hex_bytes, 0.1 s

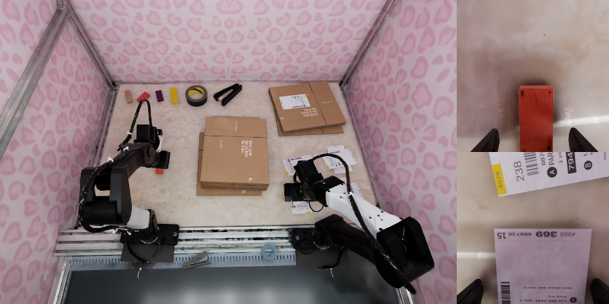R 287 927 321, -1 96 28, 100 0 4, 94. L -266 913 447, 2 95 32, 100 0 -7, 61. Camera 941, 1 88 48, 100 -1 0

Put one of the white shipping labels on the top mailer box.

7F88027EA7E87F180B54F81180682780181380271A
